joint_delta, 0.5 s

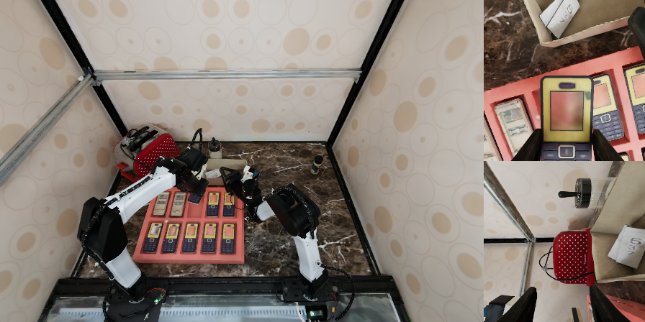R joints 36 119 50 70 -5 90, 426 14 140, 77 64 0, 0 1 -100, 56. L joints -30 100 84 -56 -5 -13, 343 118 139, 30 -8 -95, -30 -96 -1, 48. Camera -129 -55 885, 64 -1 -77, -1 -100 0

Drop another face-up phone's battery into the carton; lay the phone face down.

R503500500500501500501 L535577636431595796489
